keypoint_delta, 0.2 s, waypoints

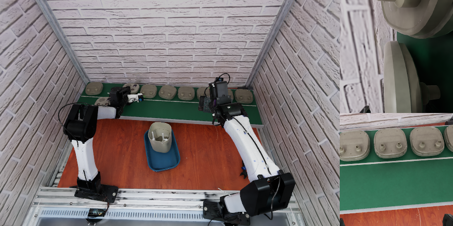R 190 590 490, 11 67 74, 99 0 -14, 91. L -279 756 735, 12 33 94, -4 94 -33, 49. Camera 877, -2 80 59, 100 2 0

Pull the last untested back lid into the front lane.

R500500500495500501504500499 L500496505499503499499495502
